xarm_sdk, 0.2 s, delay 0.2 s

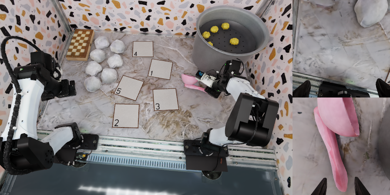R 302 -336 70, 43 13 -89, 80 -51 31, 40. L 173 347 170, 24 6 -97, 25 -97 0, 91. Camera -169 -36 844, 45 2 -89, 5 -100 0
right.set_servo_cartesian([302.3, -336.5, 69.7, 160.6, -19.1, 64.3])
right.set_gripper_position(365)
left.set_servo_cartesian([172.7, 347.3, 170.1, -179.8, -14.1, 14.2])
left.set_gripper_position(837)

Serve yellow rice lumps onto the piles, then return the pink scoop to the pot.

right.set_servo_cartesian([300.9, -336.2, 65.3, 171.7, -25.5, 33.3])
right.set_gripper_position(373)
left.set_gripper_position(849)
